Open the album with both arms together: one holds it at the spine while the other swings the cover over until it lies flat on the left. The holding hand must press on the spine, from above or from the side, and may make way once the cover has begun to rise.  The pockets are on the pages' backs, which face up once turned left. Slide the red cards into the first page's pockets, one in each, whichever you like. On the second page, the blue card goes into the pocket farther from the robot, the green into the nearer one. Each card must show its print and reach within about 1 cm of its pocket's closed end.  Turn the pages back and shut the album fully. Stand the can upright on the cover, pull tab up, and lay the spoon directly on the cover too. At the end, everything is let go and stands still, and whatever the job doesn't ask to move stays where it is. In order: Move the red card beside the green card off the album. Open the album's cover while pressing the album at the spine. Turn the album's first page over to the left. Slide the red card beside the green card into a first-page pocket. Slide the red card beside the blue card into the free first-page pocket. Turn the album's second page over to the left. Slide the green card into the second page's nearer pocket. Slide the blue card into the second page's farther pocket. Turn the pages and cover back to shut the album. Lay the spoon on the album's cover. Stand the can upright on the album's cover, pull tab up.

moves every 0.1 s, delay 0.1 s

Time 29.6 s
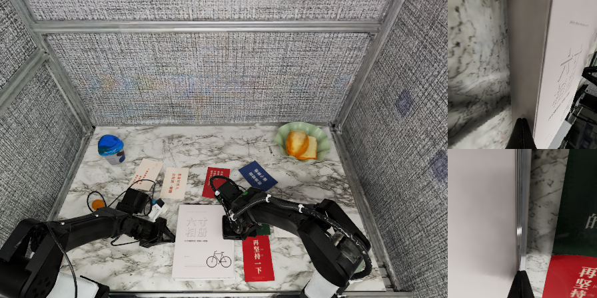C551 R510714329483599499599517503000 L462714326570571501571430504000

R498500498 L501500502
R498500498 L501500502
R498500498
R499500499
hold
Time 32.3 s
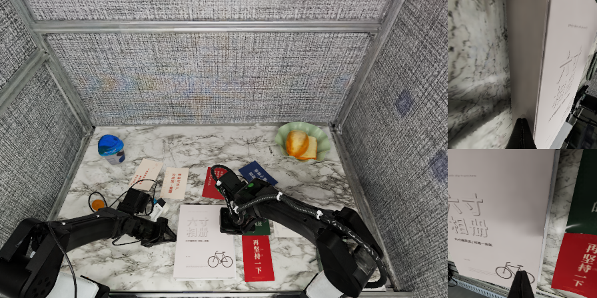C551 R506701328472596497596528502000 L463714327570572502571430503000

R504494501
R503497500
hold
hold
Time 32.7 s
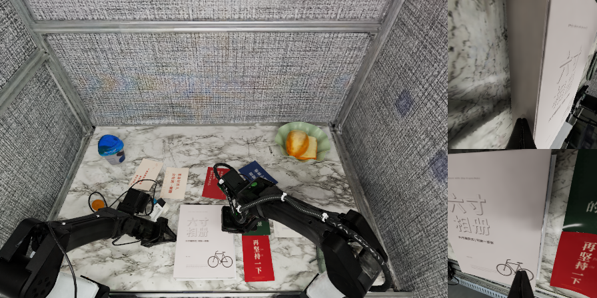C551 R507699328471596498596529502000 L463714327570572502571430503000

hold
hold
R513509500500500504500
R525518500500500507500
R529521499500499509500
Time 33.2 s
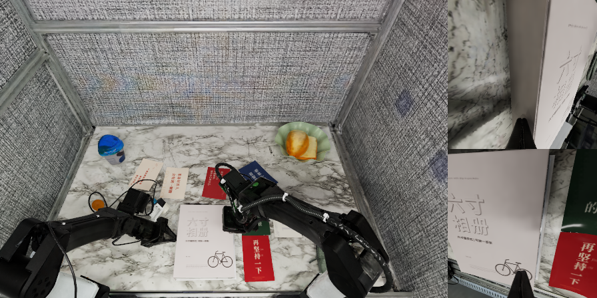C551 R509700328470595498595530502000 L463714327570572502571430503000

R514528500501498514500
R498533502502496518500
R489533503502496519500
R485526506503497519500
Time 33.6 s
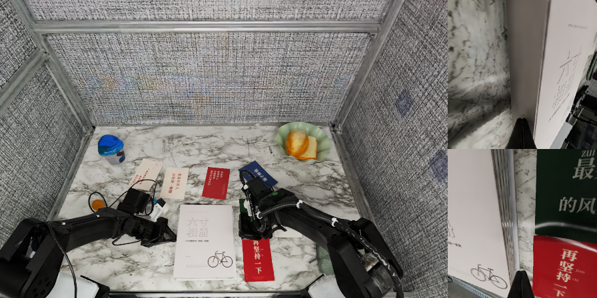C551 R518709326461592496592539499000 L463714327570572502571430503000

R481516508504497515500
R481509506503497510500
R481504505503498507500
R484504502501499504500 L500500499
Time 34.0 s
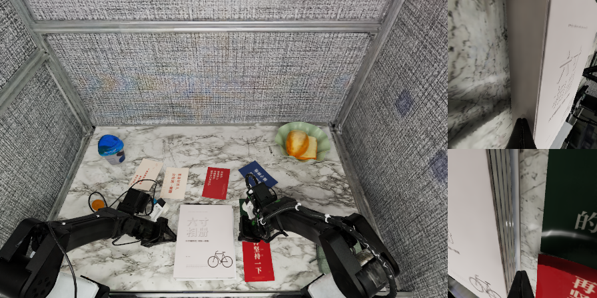C551 R515714328450587498587550501000 L463714327570572502571430503000

R486504500
R488505498 L501500499
R490505499
R491504500
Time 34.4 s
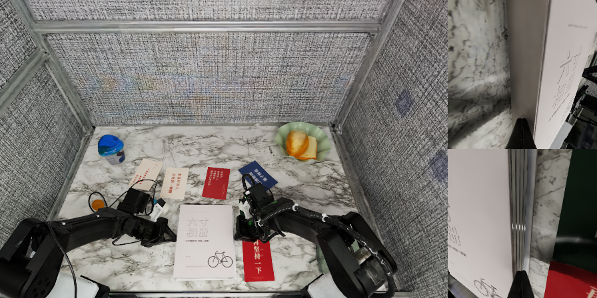C551 R512714328448586498586552503000 L463714327570571502571430504000

R493501501499500502500
R494498502499500503500
R494492502499500505500
R494487502499500506500
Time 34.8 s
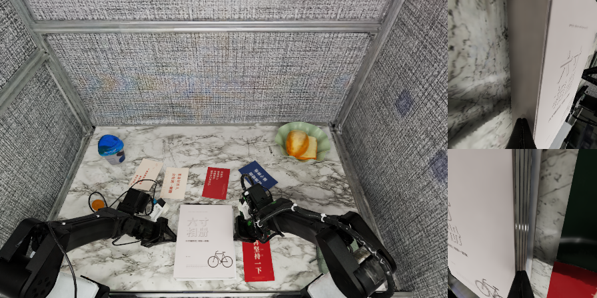C551 R511714328448585497585552502000 L463714327570571502571430504000

R493487501500500506500
R493484501500500507500
R492485501500499507500
R493486501500500507500
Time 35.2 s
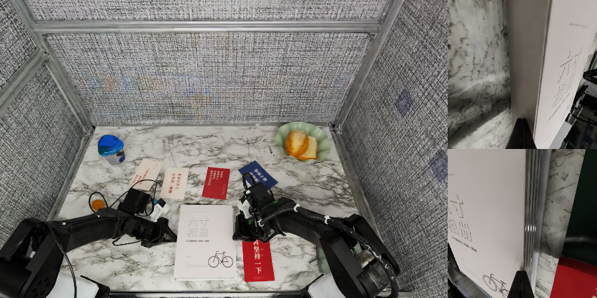C551 R511711327444583497583556502000 L463714327570571502571430504000

R494487501500500507500
R495487501500500507500
R495488501499500506500
R496492500499499504500
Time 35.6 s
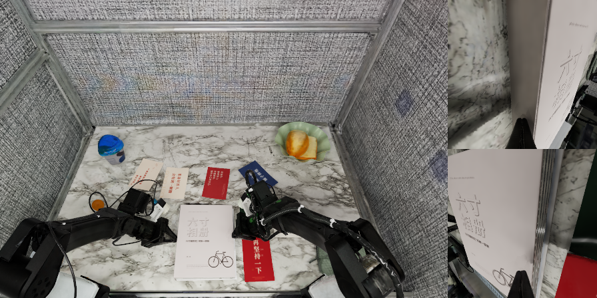C551 R510708328440580498580560502000 L463714327570571502571430504000

R496495499499499503500
R496495500
R496496501
R496496501
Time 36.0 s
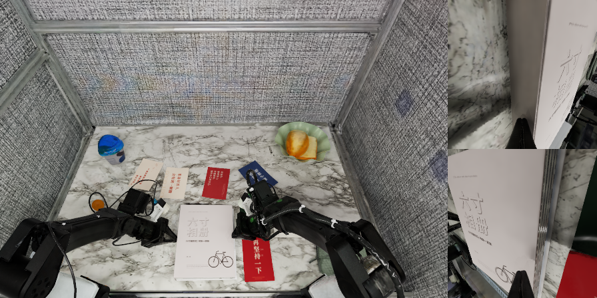C551 R510707327439579497579561501000 L463714327570571502571430504000

R496496502
R497496502
R497497502
R498499501
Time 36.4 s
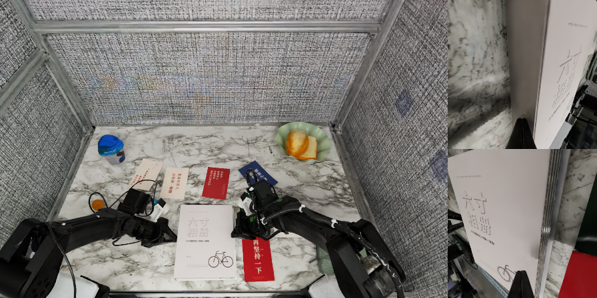C551 R509706327438578496578562502000 L463714327570571502571430504000

hold
hold
R510505503501500502500
R519511504500499504500
R519512502500499504500
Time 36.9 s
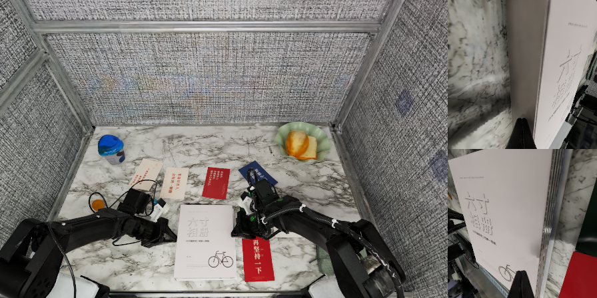C551 R510706329437577497577563502000 L463714327570571502571430504000

R513521495499497504500
R506526491498496505500
R504528491498496505500
R501524493498498504500
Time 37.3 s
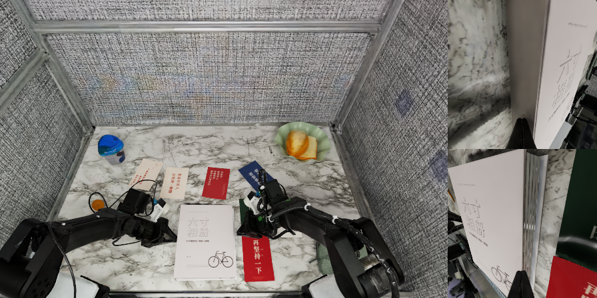C551 R514710330433574498574567502000 L463714327570571502571430504000

R497519496500498503500
R496513496
R495511495
R494510494
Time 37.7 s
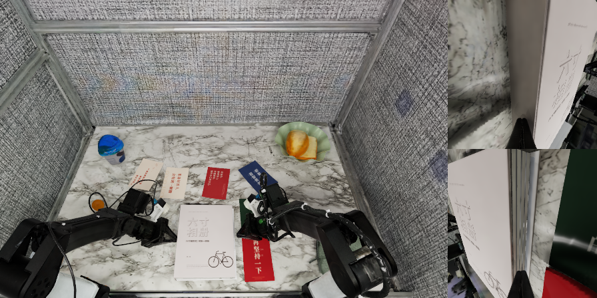C551 R514713331430572498572570504000 L463714327570571502571430504000

R495510492496500499500
R495511491495500498500
R495511492495501498500
R496511493496501498500
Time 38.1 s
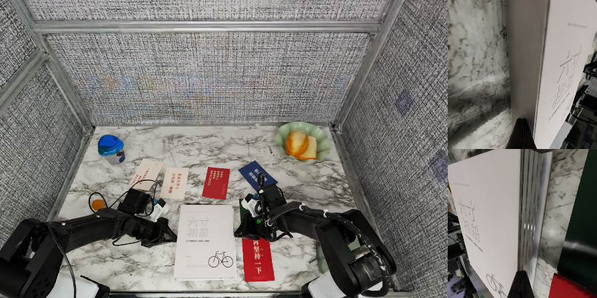C551 R512713330430571498571570505000 L463714327570571502571430504000

R497511494497501498500
R497511494497501498500
R498511494497500498500
R498511494497500498500
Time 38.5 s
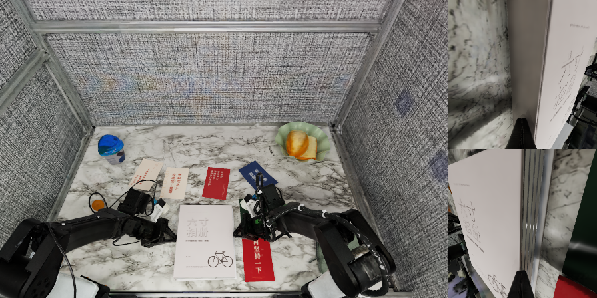C551 R511713330429571498571571503000 L463715327569572502572431504000

R499511493498499498500 L501498500
R499511494498499498500
R499511494498499498500
R499511494498499498500 L502498500
R499511493498499498500 L502498500
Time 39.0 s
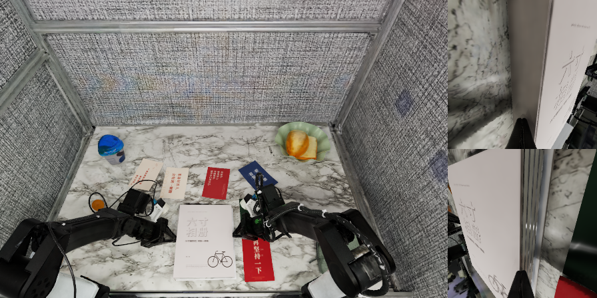C551 R511713330429571498571571503000 L463715327569572502572431504000

R499511493498499498500 L502498500
R499511493498499498500 L502498500
R500511493498499498500 L502498500
R500511493498499498500 L502498500
R500511493498499498500 L502498500
R500511493498499498500 L502498500
R503506493498499498500 L502498500
R506501494498499498500 L502498500
R510501494498499498500 L501498500
R513502494497499498500 L501498500
R512502493497499498500 L501499501
R511504494 L499501502
R508504495 L498502503
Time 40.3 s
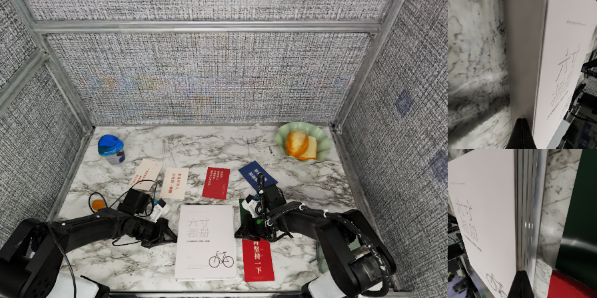C551 R513713330430572497572570503000 L464714326571570501570429504000

R506506495 L498502503
R504509494 L498502503
R503509494 L498502503
R502509494 L498502503
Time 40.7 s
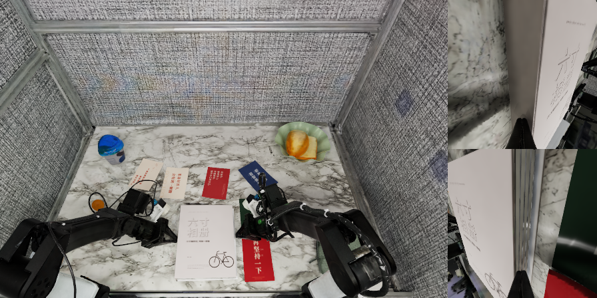C551 R513714330430572498572570504000 L464714326571570501570429504000

R502508493 L498502503
R502507493 L498502502
R503507493497500499500 L498502500
R504507493497501499500 L498502499
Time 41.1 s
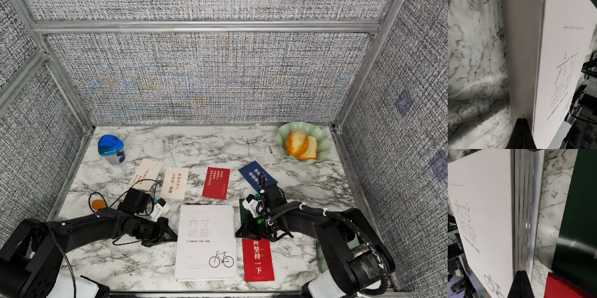C551 R513714331430572498571570504000 L463714327571571502571429503000

R504507493497501499500 L499502499
R504507493497501499500 L499502499
R503505495497501499500 L499501498
R502503497 L499501498
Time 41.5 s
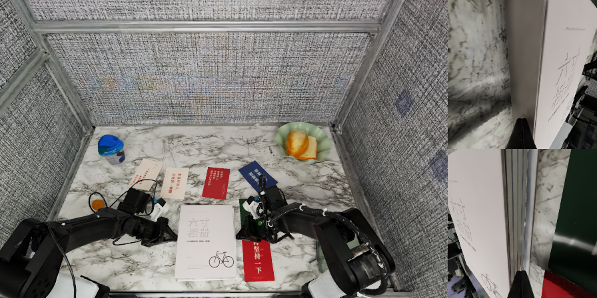C551 R514715329431572497572569503000 L463714327570571503571430503000

R501502498 L499501498
R501502498 L499501498
L499501498
L499501498
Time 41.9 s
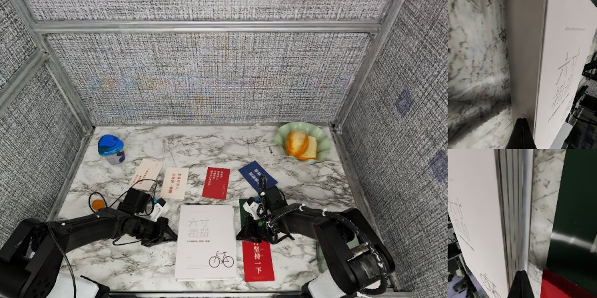C551 R514716329431572497572569502000 L463714327570571502571430503000

L499501498
L499501498
R503499500500500493500
R505497500500500486500
R506495501501500479500
R505492505503500475500
R506492505503501472500
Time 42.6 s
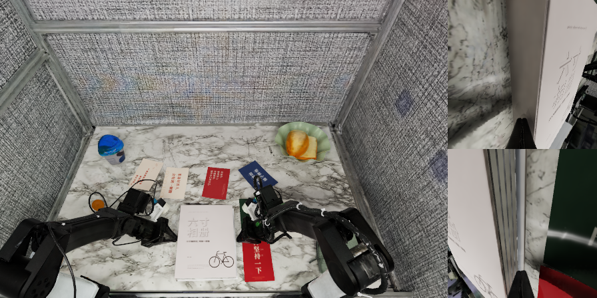C551 R514716328440580494580560503000 L463714327570572502571430503000

R508495504503502470500
R509497503502503470500
R511500502502504470500
R511502501501504473500
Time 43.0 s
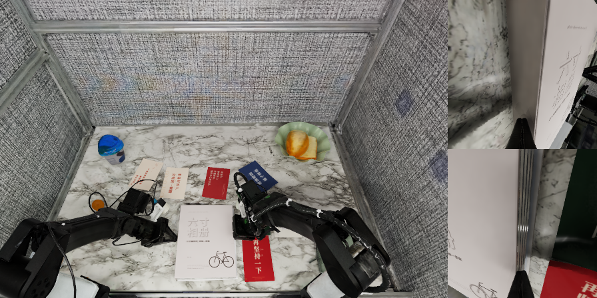C551 R512714328461592496592539507000 L463714327570572502571430503000

R510501502501504477500
R508499503501503484500
R506498504502503489500
R503497503502502493500 L501500499
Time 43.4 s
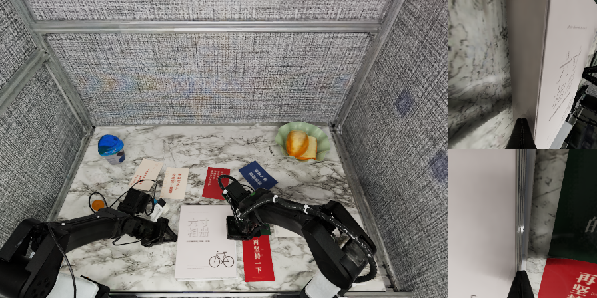C551 R512715328477597496597523506000 L463714327570572502571430503000

R499497503502502495500 L501500500500498500500
R496496504502501496500 L502500500
R495496504502501497500 L503500501
R495495504502501497500 L503499503
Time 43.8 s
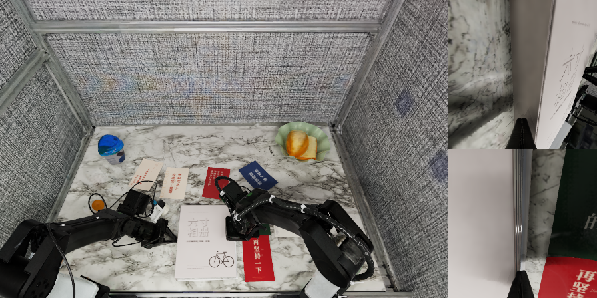C551 R512715328481598497598519504000 L463714326570572502571430505000

R494495504 L502499504
R495495505 L501499504
R495495505 L501499504
R496494505 L501499504
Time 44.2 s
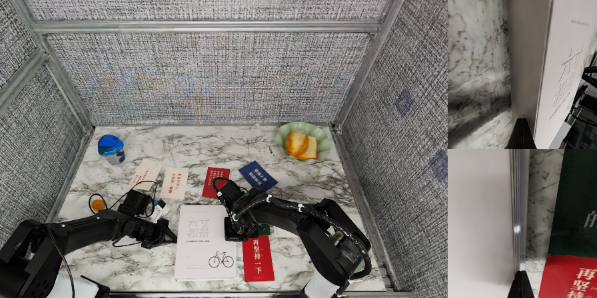C551 R512716327483599496599517504000 L463714326570571502571430505000

R496494505 L501499503
R496494505 L501499503
R496494505 L501499502
R496495505
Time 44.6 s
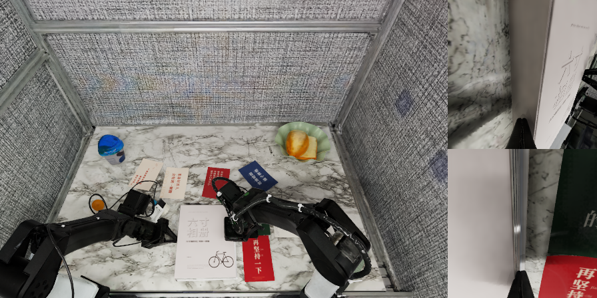C551 R512715328484599497599516503000 L463714326569572503572431505000

R496496504
R496498504
R496498503
R496499503
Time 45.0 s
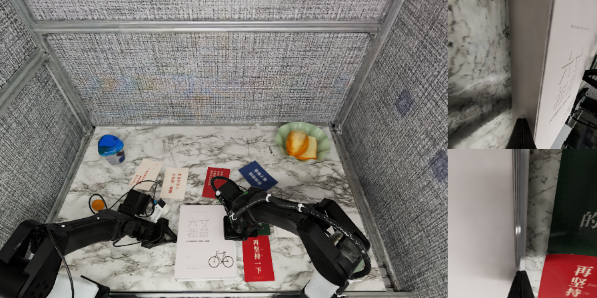C551 R512715328485599497599515504000 L463714327569572503572431505000

R496499502
R496499502
R496499502
R496499502
R497499502
R497499502
R497499502
R497499502
R496498502
R495498502
R495495502501500503500
R495493502501500505500
R495488502501500508500
R495484502500500512500
R494478501500500519500
R493474500500499524500
R491473496500498528500
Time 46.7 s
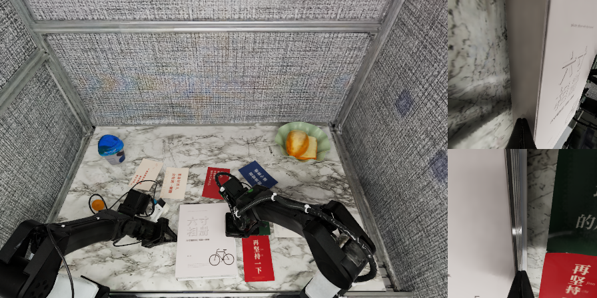C551 R512711330477597498597523501000 L463714327569572504572431505000

R489472495499497529500
R487471494499496530500
R485470494498496529500
R489479491498495521500
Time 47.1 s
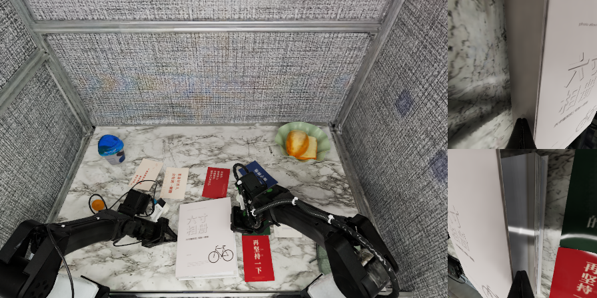C551 R509703331452588501588548501000 L464714327569572504572430505000

R497491487496496511500
R504502485495497503500
R509508485495499499500
R511509486495500498500 L498501499
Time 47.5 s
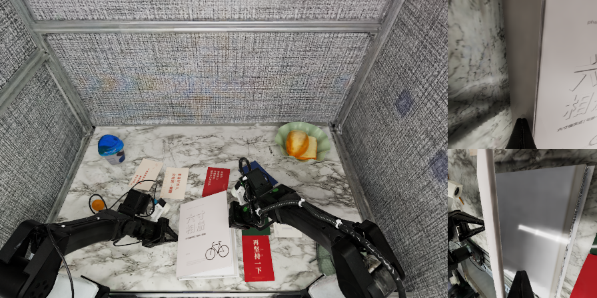C551 R504696332439579500579561505000 L464714327570571504571430504000

R513510486495500497500 L498501499
R511508488496500497500 L498501499
R508505492497500497500 L498501499
R506503495497500498500 L498502499
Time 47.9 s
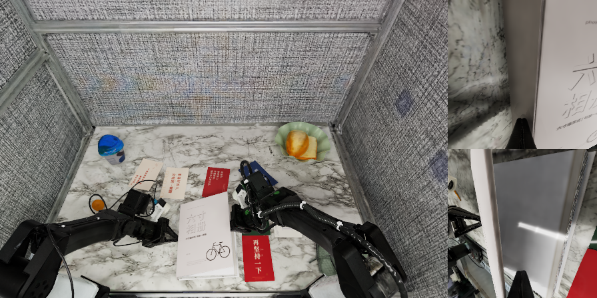C551 R506698329439579498579561504000 L464714327570571504571430504000

R504503497 L498501499
R503502498 L499501499
L499501499
hold
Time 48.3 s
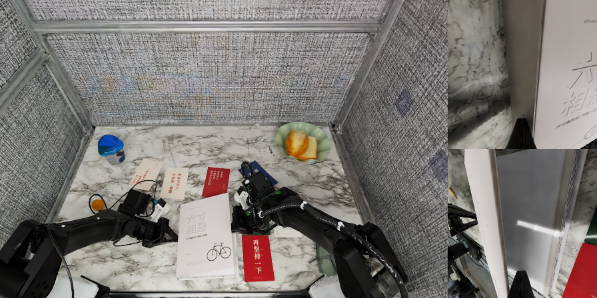C551 R507699328440580496580560503000 L464714327570571503571430504000

L499501500
L499501501
R495486500500500502500
R491472500500500504500
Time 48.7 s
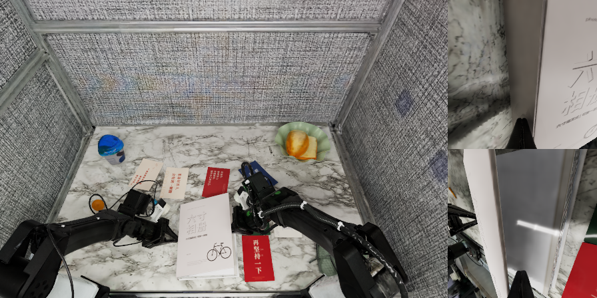C551 R507699328440580496580560503000 L464714327570571503571430505000

R482458501501500506500
R474448503501501508500
R465448501501501508500 L490495503
R462452499499501508500 L482488505
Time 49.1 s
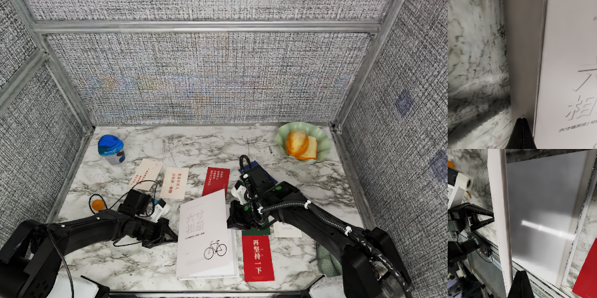C551 R503689329437577497577563504000 L464714326570571503571430505000

R455456498498502507500 L469472509500500499500
R449459499497502507500 L462459512500501497500
R440466501497503507500 L463449510499503494500
R435472503497504508500 L468445503498505492500
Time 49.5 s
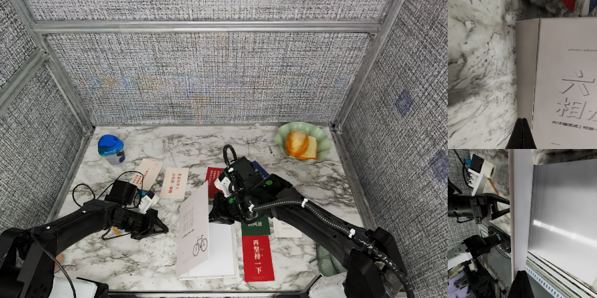C551 R489674326431572495572570506000 L454705333570571508571430505000

R442480506499505507500 L479442498496506489500
R449483509500505506500 L487439497495505487500
R454486512502506506500 L496445497494505486500
R453488512502505506500 L501452497493504486500
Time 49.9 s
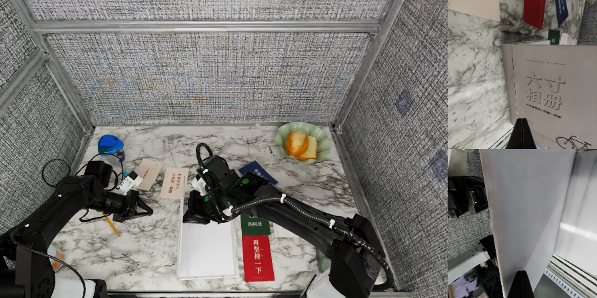C551 R473670324427568491568573503000 L446686339575566509566425500000

R454492511503505505500 L504465496492503487500
R454494511503505504500 L505473496492501489500
R460495511503505503500 L504484496493500492500
R465495510503504503500 L502492497494499494500
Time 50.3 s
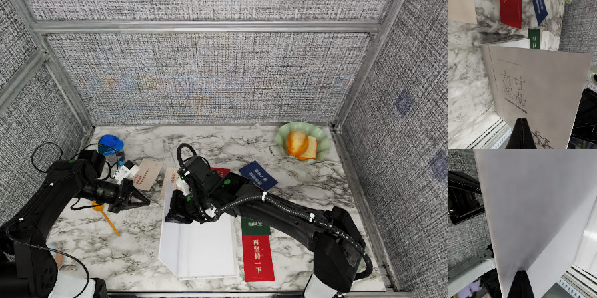C551 R461669324426567492567574502000 L446675339580559505559419499000

R476495511503504503500 L493500498495499495500
R484495510504504502500 L485506500496499496500
R501497510504504499500 L474515500497499497500
R514498510504503496500 L467521499498500498500
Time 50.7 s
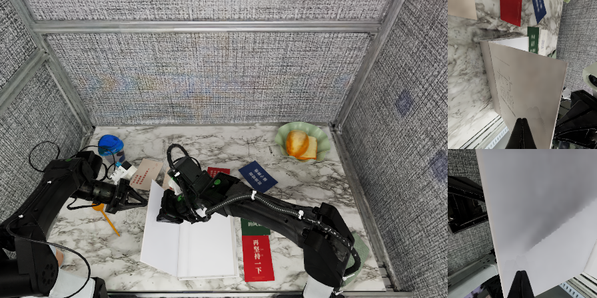C551 R457670325426567493567574501000 L444675339582558504558418502000

R538503510504502490500 L464530496498501500500
R560507508504502484500 L463538493498502501500
R575513507504502480500 L467547491497503502500
R579520504504500477500 L469554490497503502500
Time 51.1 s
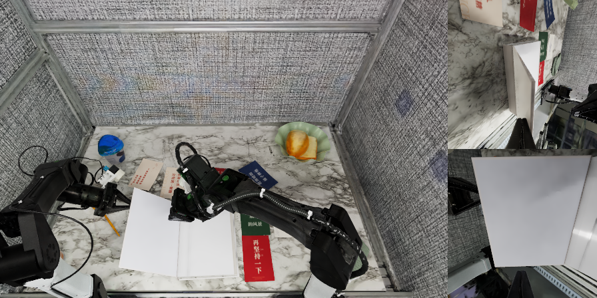C551 R468671327432573494573568501000 L432683340581558507558419503000

R578531501503499474500 L476556491497503502500
R577539501503498472500 L480557493499503503500
R575546501503498471500 L486551495500502503500
R572548501503498470500 L489545496500501503500
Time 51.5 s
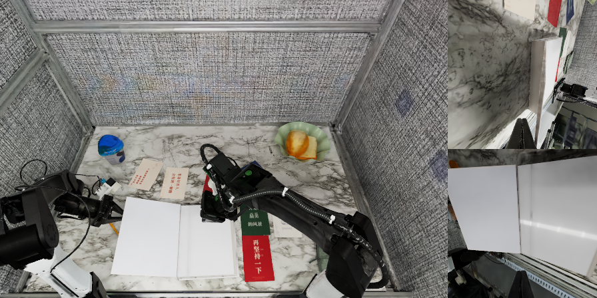C551 R491679328450587495587550501000 L424699338580560504560420504000

R561545502504498473500 L492537497
R551541504504498476500 L493532497
R537531505505498482500 L487524496498500502500
R528524506505498485500 L481517494497500503500
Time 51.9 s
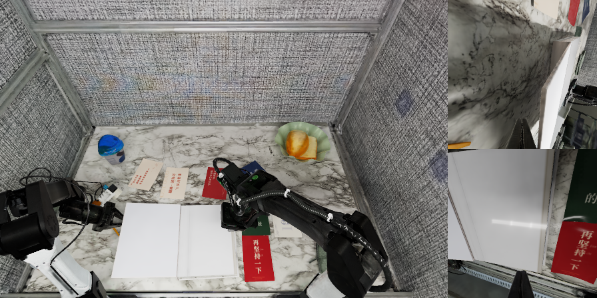C551 R508694327473596494596528502000 L422710339578563504563422501000

R517515507504499490500 L474508493497500504500
R510508508504500494500 L471501493497500504500
R506505508504500496500 L479492487495500516500
R505505506503500496500 L489485479493500527500
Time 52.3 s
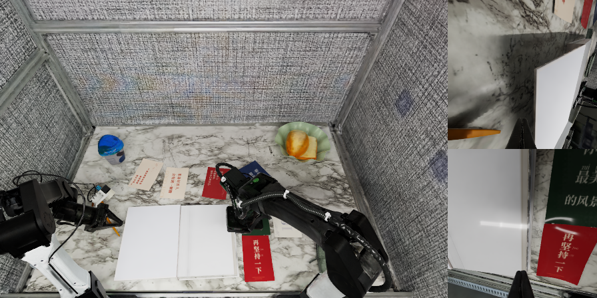C551 R513697327480598495598520504000 L413712339573568507568427500000

R504504505502501496500 L498478471492499537500
R504503505502501497500 L500475470493498542500
R503503504502501497500 L499482468491495539500
R502503503 L496489467490492535500
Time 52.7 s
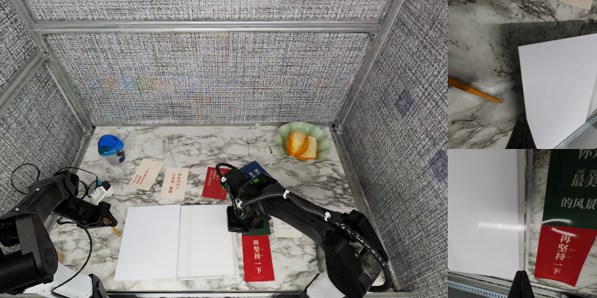C551 R513698328481598497598519505000 L414702335544590507590456495000

R501502502 L496496468489490525500
R500502501 L497498470490491517500
L496502478491492510500
L496505483492493506500
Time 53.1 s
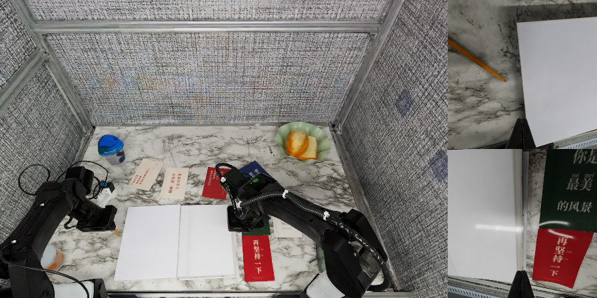C551 R514698329483599498598517505000 L415698328521598505598479498000

L496506487493495503500
L497506490494496502500
L498505491495497501500
L498505492496497501500
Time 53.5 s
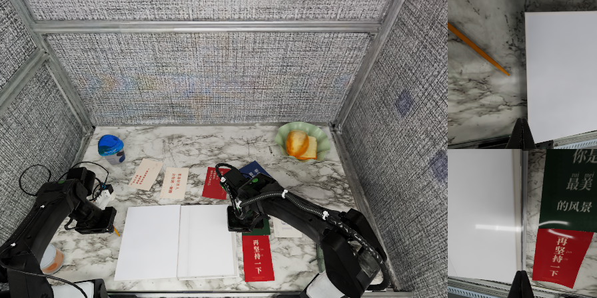C551 R514699329484599498599516505000 L414698327518598503598482502000

L499505493496498501500
L499503495497499500500
L499501498
hold
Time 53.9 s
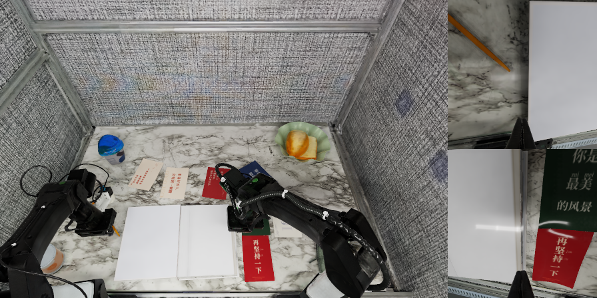C551 R514699329484599498599516504000 L414699325517599501598483505000

hold
hold
hold
hold
hold
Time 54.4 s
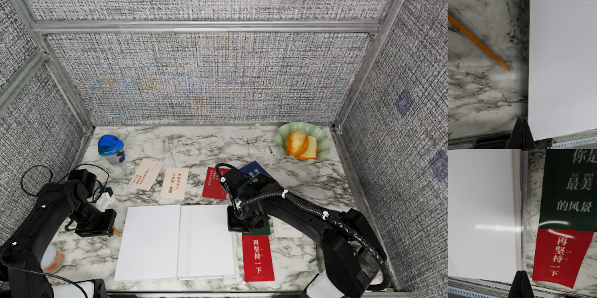C551 R514699329484599498599517504000 L414699325517598500598483505000

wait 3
R502514501500499500500 L499514498500499500500
R504527502500498500500 L499526496501498500500
R504528501 L499525496
R505532500 L499523502
